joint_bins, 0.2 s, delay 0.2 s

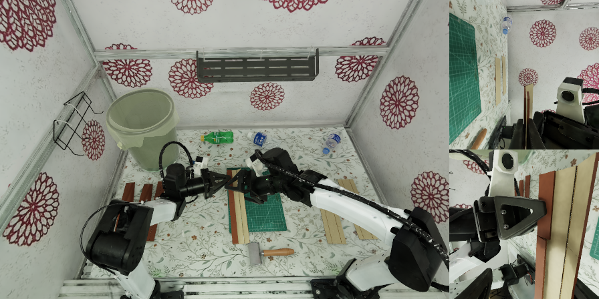R joints 37 86 63 -18 -32 60, 272 18 216, 20 81 -55, 0 -56 -83, 76. L joints -18 100 41 49 56 -80, 338 42 186, 25 -96 -9, -1 -9 100, 4. Camera -104 68 878, 64 -3 -77, -7 -100 -2

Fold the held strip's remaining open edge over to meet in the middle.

133 140 152 101 138 123 206 128 126 129 122 128 131 0
